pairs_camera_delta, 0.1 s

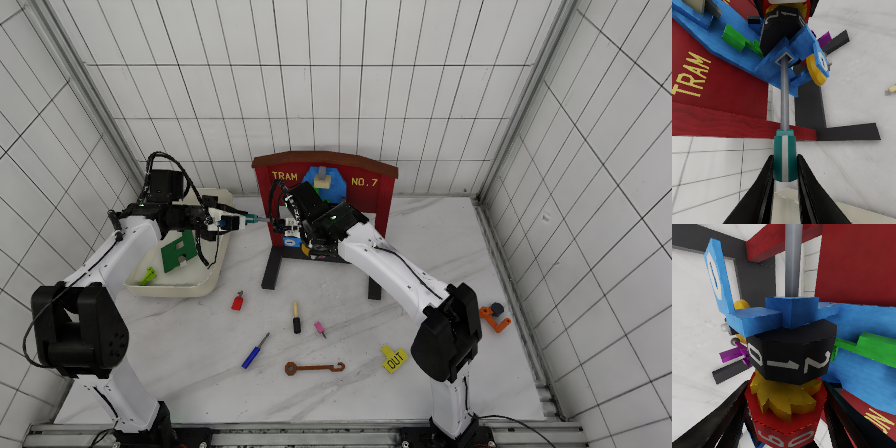R -16 8 835, 5 -6 100, 8 -99 -7, 70. L -233 -14 866, 75 0 66, -8 99 9, 22. Camera 880, 0 -64 -76

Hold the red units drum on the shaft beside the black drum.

R: position x=+0 y=-3 z=+6 rotation rx=+0.1 ry=+0.1 rz=+0.0 grip=-42 | L: position x=+0 y=+0 z=+0 rotation rx=+0.0 ry=-0.1 rz=+0.0 grip=-22
